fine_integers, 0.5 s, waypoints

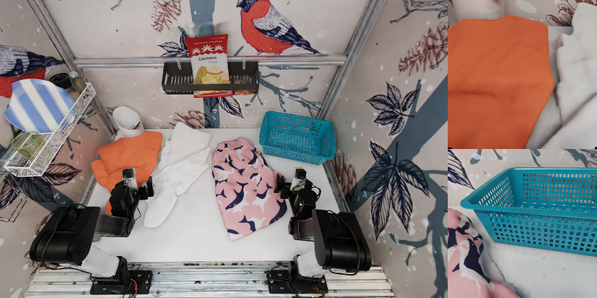R 360 -328 113, 98 -1 -18, -2 -100 -5, 90. L 367 313 86, 95 7 -29, 7 -100 -2, 90. Camera -120 -56 879, 64 0 -77, 0 -100 -1
35965,-32799,11312,-23921,740,-19970,8960,36706,31283,8625,-24838,-670,-18315,8960

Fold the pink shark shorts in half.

35250,-27019,11950,-26193,-1011,-18007,8200,36706,31283,8625,-24838,-670,-18315,8960
